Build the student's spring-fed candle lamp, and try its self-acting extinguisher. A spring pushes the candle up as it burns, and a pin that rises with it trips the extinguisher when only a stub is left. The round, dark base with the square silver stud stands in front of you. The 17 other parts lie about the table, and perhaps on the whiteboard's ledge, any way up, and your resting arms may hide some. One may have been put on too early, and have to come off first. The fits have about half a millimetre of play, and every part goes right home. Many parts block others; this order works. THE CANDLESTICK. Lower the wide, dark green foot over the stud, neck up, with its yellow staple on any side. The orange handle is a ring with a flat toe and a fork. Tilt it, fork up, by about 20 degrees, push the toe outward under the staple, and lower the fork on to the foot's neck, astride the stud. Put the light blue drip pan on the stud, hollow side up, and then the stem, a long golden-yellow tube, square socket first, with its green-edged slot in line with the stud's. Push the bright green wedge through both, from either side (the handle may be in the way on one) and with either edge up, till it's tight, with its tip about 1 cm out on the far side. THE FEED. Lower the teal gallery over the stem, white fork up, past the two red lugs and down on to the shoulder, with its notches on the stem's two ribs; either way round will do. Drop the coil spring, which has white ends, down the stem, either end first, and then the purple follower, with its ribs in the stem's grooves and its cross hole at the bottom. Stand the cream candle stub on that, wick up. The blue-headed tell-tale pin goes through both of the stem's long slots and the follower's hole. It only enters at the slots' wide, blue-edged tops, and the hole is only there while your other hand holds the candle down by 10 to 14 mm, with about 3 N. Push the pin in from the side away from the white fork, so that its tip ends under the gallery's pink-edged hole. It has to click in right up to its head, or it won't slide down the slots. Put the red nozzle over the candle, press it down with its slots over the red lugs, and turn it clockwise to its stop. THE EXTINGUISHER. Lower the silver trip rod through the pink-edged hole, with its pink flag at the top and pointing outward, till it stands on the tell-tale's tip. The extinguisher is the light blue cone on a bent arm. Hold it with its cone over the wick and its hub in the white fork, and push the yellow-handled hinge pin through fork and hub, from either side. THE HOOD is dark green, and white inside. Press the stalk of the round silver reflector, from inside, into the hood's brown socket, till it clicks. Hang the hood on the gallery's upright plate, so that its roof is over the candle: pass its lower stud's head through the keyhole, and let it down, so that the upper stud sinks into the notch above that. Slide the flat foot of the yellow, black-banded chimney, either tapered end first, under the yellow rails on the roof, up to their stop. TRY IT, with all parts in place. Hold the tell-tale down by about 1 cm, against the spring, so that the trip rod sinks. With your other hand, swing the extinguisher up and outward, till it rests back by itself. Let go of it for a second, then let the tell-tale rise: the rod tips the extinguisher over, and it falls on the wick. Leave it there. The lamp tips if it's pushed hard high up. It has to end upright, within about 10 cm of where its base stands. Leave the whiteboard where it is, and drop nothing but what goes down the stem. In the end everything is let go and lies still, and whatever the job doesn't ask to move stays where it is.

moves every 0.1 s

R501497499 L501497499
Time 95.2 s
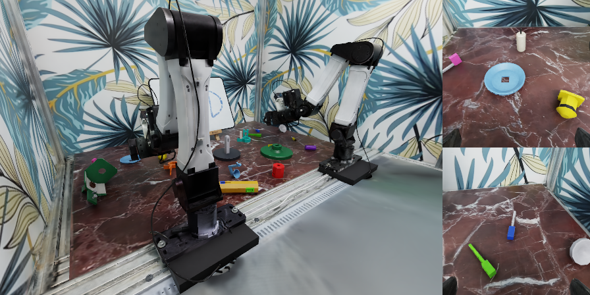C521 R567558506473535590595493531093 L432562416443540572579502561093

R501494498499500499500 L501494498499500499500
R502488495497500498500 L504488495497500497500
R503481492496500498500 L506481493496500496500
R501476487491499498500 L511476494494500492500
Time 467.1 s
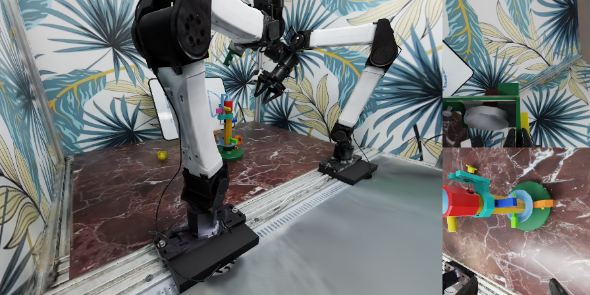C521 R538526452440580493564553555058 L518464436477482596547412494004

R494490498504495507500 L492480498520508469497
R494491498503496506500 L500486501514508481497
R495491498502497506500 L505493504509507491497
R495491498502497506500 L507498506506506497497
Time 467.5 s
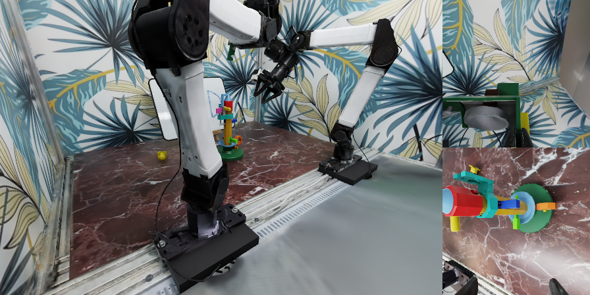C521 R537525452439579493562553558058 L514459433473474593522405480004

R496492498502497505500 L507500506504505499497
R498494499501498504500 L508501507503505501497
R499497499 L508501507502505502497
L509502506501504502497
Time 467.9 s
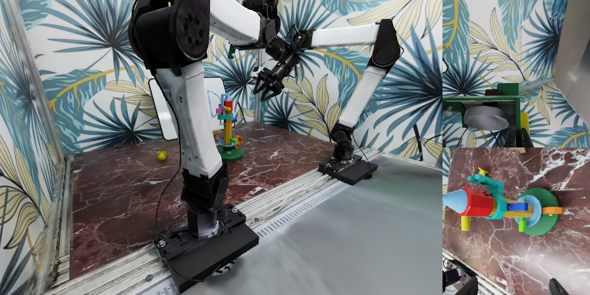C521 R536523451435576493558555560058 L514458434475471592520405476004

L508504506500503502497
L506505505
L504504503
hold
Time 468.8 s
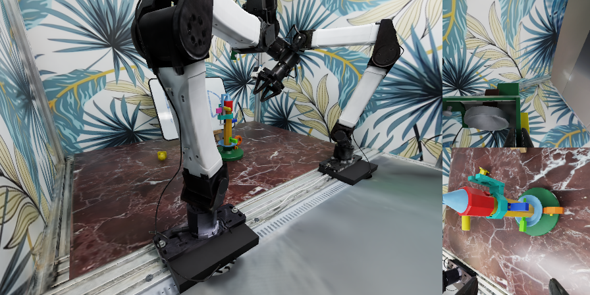C521 R536523451435576493558555560058 L514459435476470592514405472004

L481511511506501482497
L481522519502499485497
L482531526499499489497
L481537528497498491497
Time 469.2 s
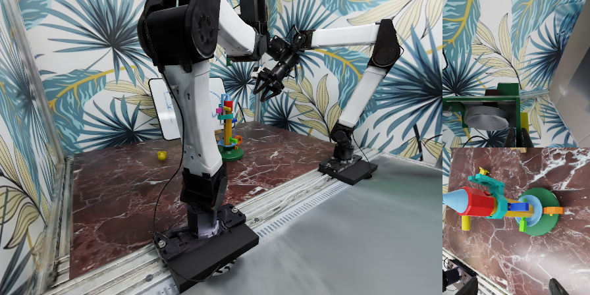C521 R536523451435576493558555560058 L507465440469471591503404471004

L480540528496498492497
L478539525496497492497
L477538522496497493497
L479540517494497495497
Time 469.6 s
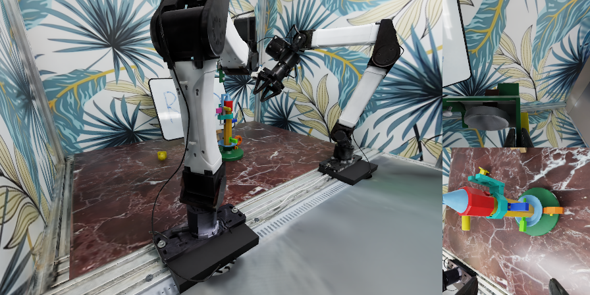C521 R536523451435576493558555560058 L499481450463481591499402479004

L481543514493497496497
L484545508491498498497
L486548504490498499497
L488544500490499500497
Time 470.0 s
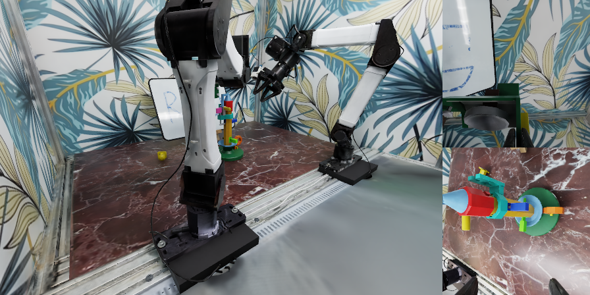C521 R536523451435576493558555560058 L494495452461490592498401488004

L490540498490499500497
L493529498493499500497
L494520498495498500497
L496510497497498499497
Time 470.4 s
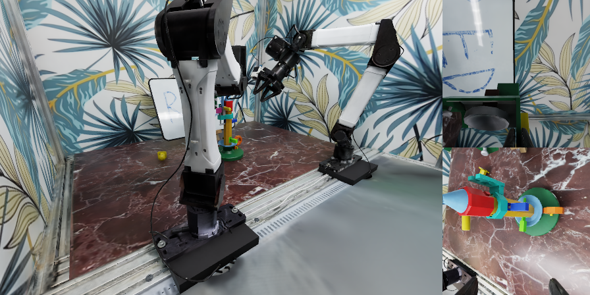C521 R536523451435576493558555560058 L492504452462496592499400496004

L497505497498497499497
L499504494499497500497
L500503492499497500497
L503502489499497500497
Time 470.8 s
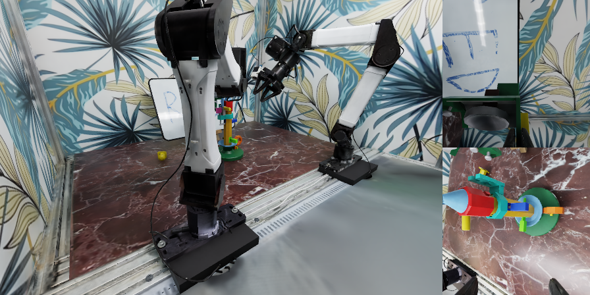C521 R536523451435576493558555560058 L492506452462498593499400498004

L505497486500497500497
L506494485501497499497
L504492484502496499497
L500491486502496499497
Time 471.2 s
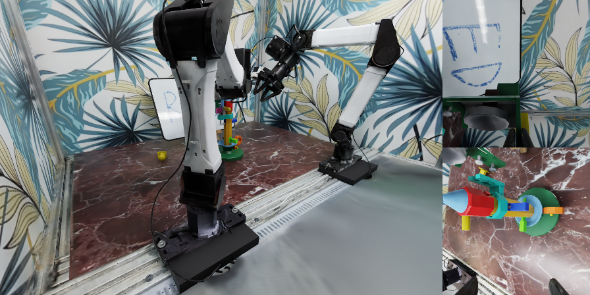C521 R536523451435576493558555560058 L496507450464499593499400498004

L498492488502496499497
L496492490502496499497
L495492491502495499497
L495491492502496499497
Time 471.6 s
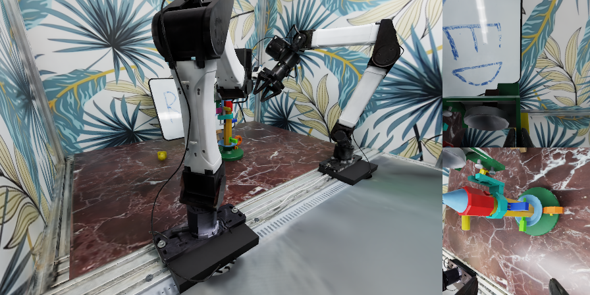C521 R536523451435576493558555560058 L496507449463499593499400498004

L495491492502496499497
L496493493501497499497
L497496496
L499501499
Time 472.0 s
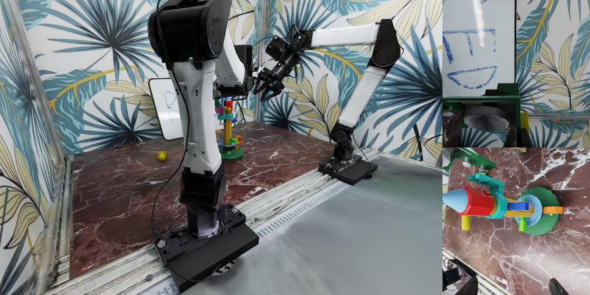C521 R536523451435576493558555560058 L495504447461497592498400496004

L500503500
L501502501
hold
hold
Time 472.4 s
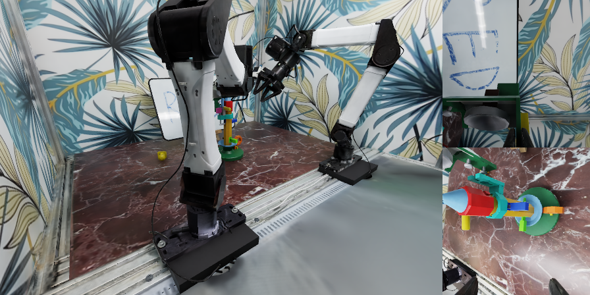C521 R536523451435576493558555560058 L495505446460498592498400497004

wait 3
L503499499
L506499498501501501497
L505499498
L502499498
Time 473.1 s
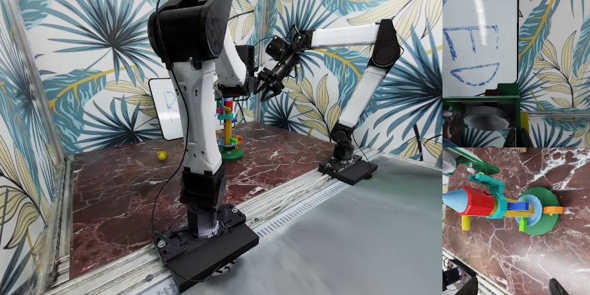C521 R536523451435576493558555560058 L497505446462498592498400497004

L499499499
L498500499
L498499499
hold
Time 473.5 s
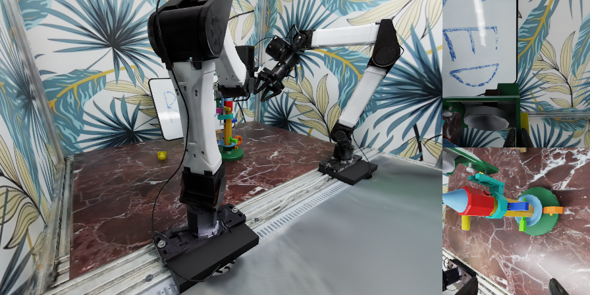C521 R536523451435576493558555560058 L497505446461498592499400497004

hold
hold
hold
hold
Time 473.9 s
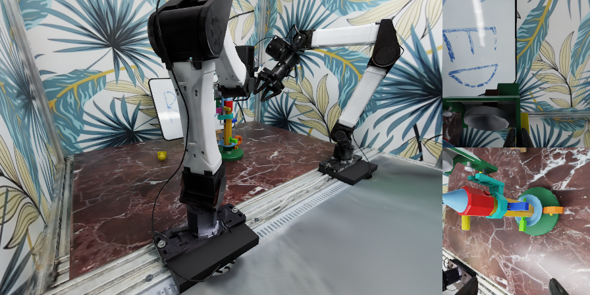C521 R536523451435576493558555560058 L497505446461497592499400496004

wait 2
L500501500
L501501499
L502501498
L502500497
L503499497
L504498496
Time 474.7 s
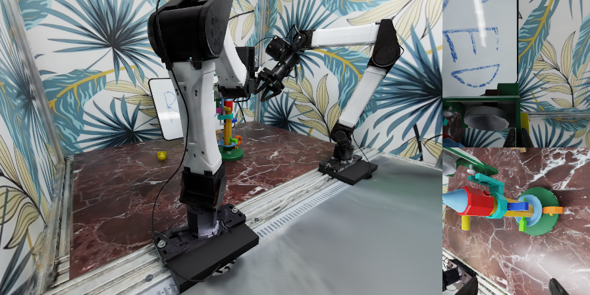C521 R536524451435576493558555560058 L497506446461498592500400497004

L503498496
L503497496
L503496496
L503497497
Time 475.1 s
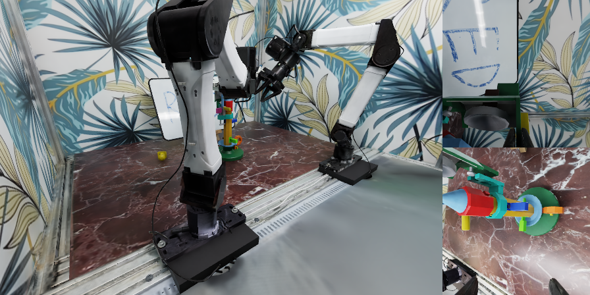C521 R536524451435576493558555560058 L498506445460497592500400497004

L503497497
L502498498
L502498498
L502498498
L502498499
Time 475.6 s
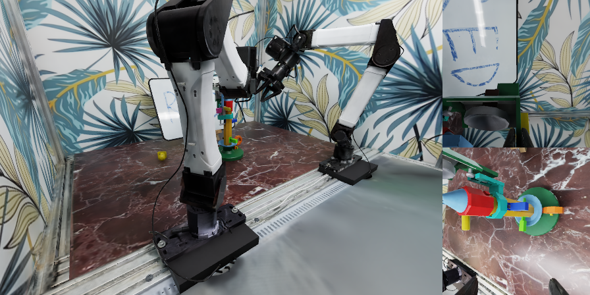C521 R536524451435576493558555560058 L498505444461497592499400497004

L501498499
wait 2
L501500499
L502500498
L503500498
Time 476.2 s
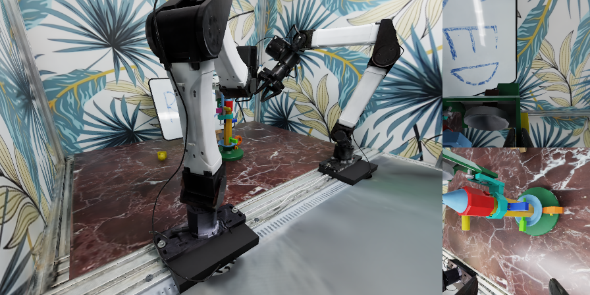C521 R536524451435576493558555560058 L499505444461497592499400496004

L503500497
L502500498
hold
hold
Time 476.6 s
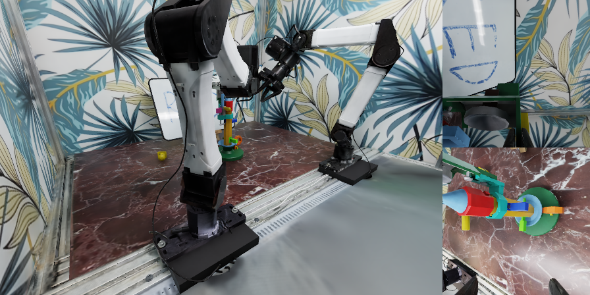C521 R536524451435576493558555560058 L499504443461497592499400496004

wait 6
L500502500
L499502500
L499503501499501501497
L499504501
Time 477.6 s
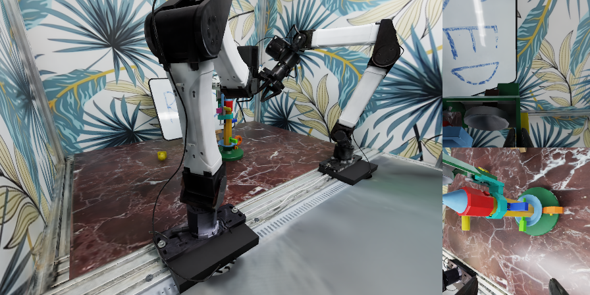C521 R536524451435576493558555560058 L499505443461497592500400497004

L499505501
L499507501
L500505501
L500504502
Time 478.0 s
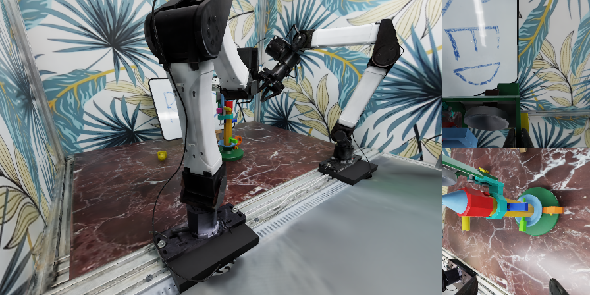C521 R536524451435576493558555560058 L499506443461497592500400497004

L500503502
L499503503
L500503502
L500503502
L501503502
L501503502
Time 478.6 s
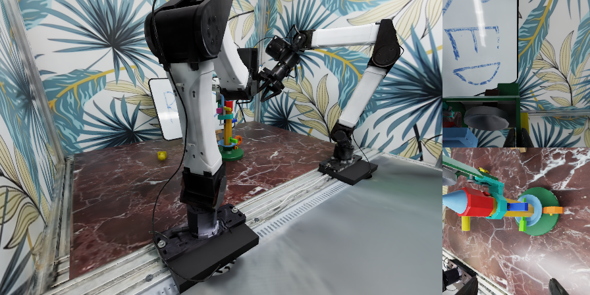C521 R536524451435576493558555560058 L499506443461497592500400496004

L502503502
L501501502
L501500502501501500497
L501502502
L501503501500500500497
L500503501
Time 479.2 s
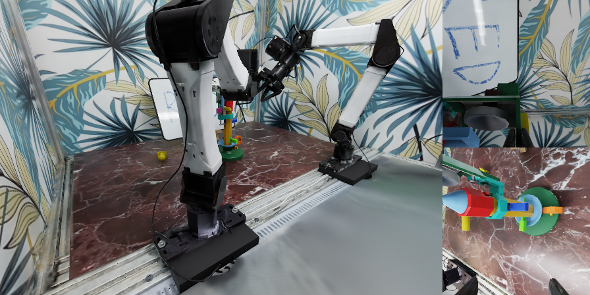C521 R536524451435576493558555560058 L499507443461497592500400496004

L500503501
L500504501
L500505501499500501497
L500504501
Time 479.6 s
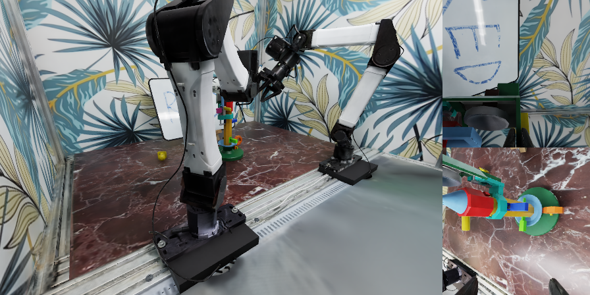C521 R536524451435576493558555560058 L499507443462496592500400496004

L500503501
L499503501
L499503501
L499502501
hold
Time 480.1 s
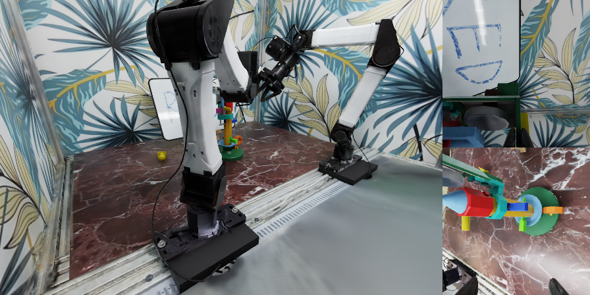C521 R536524451435576493558555560058 L499508443462497592501400497004

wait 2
L500500500500500500514
L500500500500500500512
L501500497500500500509
L502500494
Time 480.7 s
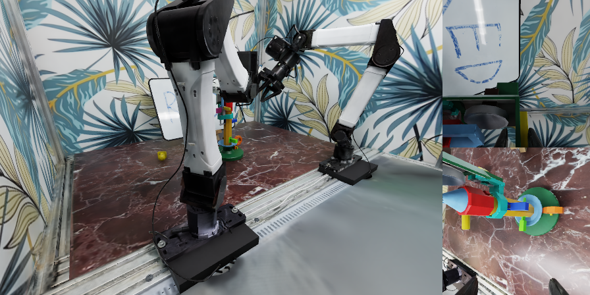C521 R536524451435576493558555560058 L499508443462497593501400497015

L505500487
L506500480
L507497477
L505494476
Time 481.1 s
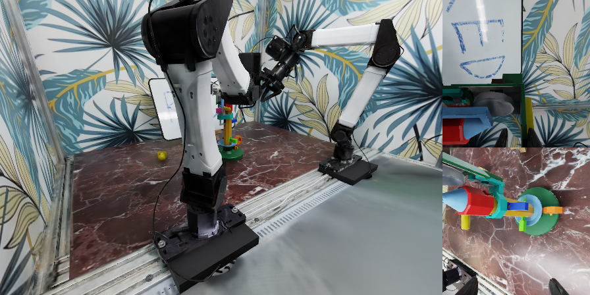C521 R536524451435576493558555560058 L502510440464497593501400498015

L500496483500498502500
L498498489499499504500
L489501494496501510500
L483503496494502515500
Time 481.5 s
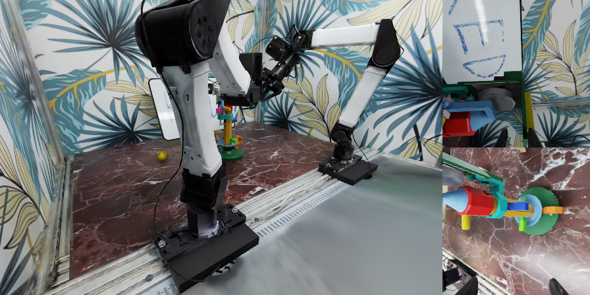C521 R536524451435576493558555560058 L502510437465497594506400500015

L472506495491504523500
L465509494488506528500
L462514490486508533500
L464517487485510535500
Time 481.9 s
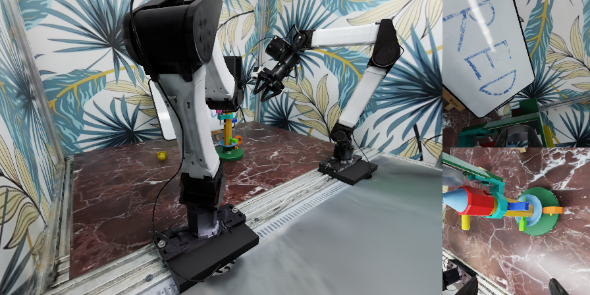C521 R536524451435576493558555560058 L488513435466499594531405510015

L468522483483511536500
L471525481483512536500
L475528483481512535500
L477532486480511535500
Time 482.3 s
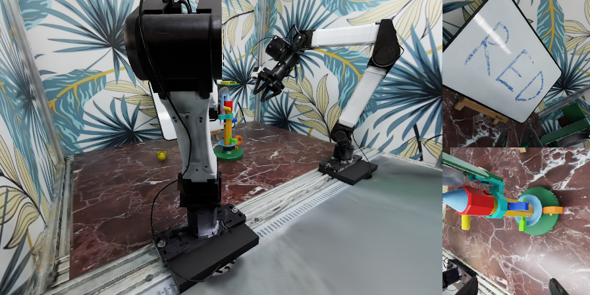C521 R536524451435576493558555560058 L475519429470503595557420521015

L480535495477511532500
L481539501475510530500
L481541510473511526500
L481542516472511524500
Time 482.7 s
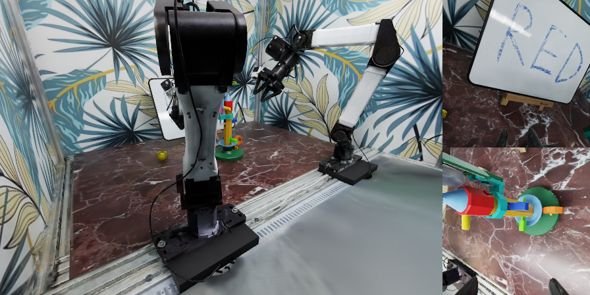C521 R536524451435576493558555560058 L465534429474523594580450534015

L479537519474511521500
L478531518477512519500
L476533514479512517500
L475535511479513516500
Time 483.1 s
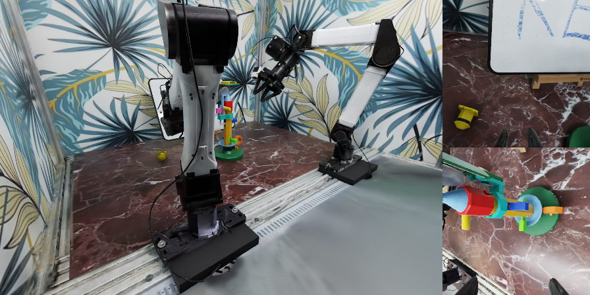C521 R536524451435576493558555560058 L457548434477543587590474536015

L475537509480514514500
L475536507481514512500
L475536505483515510500
L476536502483515509500
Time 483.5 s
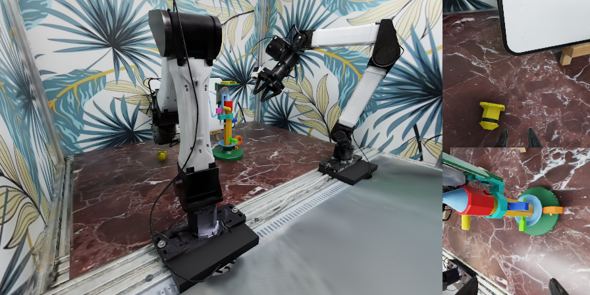C521 R536524451435576493558555560058 L447562435482558579595490529015

L478532501486513506500
L480528500488512505500
L485519500492509503500
L489513501495506502500
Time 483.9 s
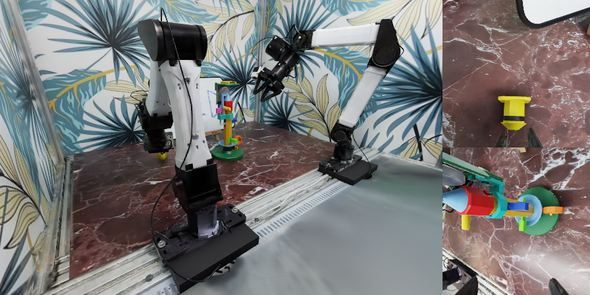C521 R536524451435576493558555560058 L441572434486567573598497521015

L495505502498504501500
L498500503
L499498503
L499497503
